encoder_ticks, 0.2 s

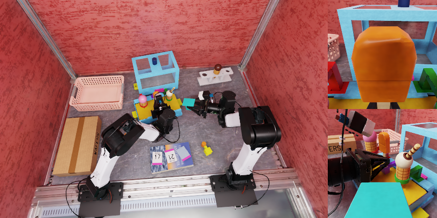R joints 1 104 37 52 -69 -14, 363 -146 138, 34 93 -11, 94 -34 2, 30. L joints -50 128 64 51 -63 -13, 426 24 99, 97 23 -10, 23 -97 1, 10. Camera -119 4 887, 53 -1 -85, -6 -100 -2
2056,3236,2475,2644,1260,1894,30,1479,3506,2774,2631,1332,1905,10

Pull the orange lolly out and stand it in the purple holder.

2056,3236,2475,2644,1261,1894,19,1479,3506,2774,2630,1332,1905,0
